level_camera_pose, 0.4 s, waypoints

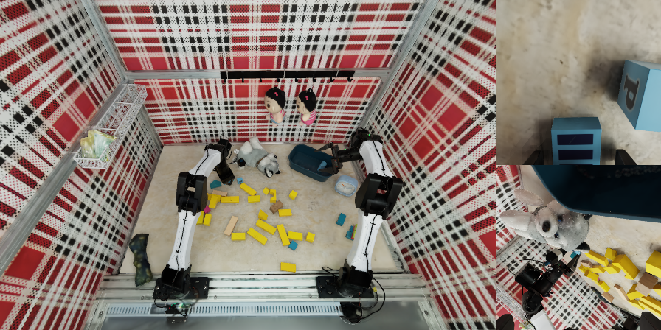R 327 717 606, -79 57 24, 26 66 -70, 86. L -110 872 608, 15 99 6, 46 -2 -89, 49. Camera 888, 0 78 63, 100 1 0
R582679402421557524526566430086 L472718402515599506546498411049

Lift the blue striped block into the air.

R570667391407530523503567426086 L473718402515599506546499411049
